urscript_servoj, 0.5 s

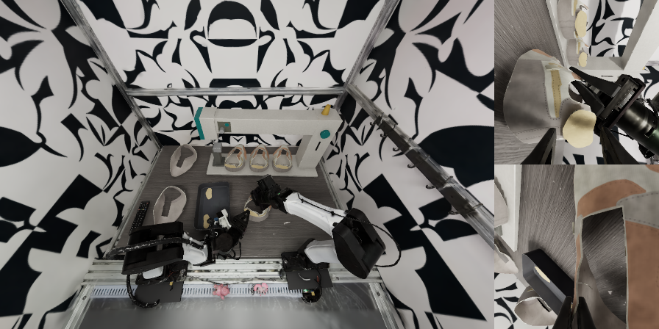R joints 33 78 43 -19 -8 93, 277 -102 91, 41 42 -81, -72 -40 -57, 5. L joints -78 107 28 71 -43 -95, 182 -63 108, 79 -60 -13, 9 -10 99, 43. Camera -71 -41 802, 62 -5 -78, -7 -100 1
servoj([0.5793, 1.3641, 0.7531, -0.3390, -0.1324, 1.6312]) # right
rq_move(242) # right
servoj([-1.3545, 1.8644, 0.4813, 1.2475, -0.7469, -1.6568]) # left
rq_move(135) # left

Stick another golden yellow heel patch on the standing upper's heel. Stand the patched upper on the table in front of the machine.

servoj([0.2551, 1.1766, 0.6671, -0.4170, -0.3252, 1.2630]) # right
rq_move(255) # right
servoj([-1.2781, 1.3454, 0.3077, 0.8062, -0.5178, -1.4118]) # left
rq_move(136) # left
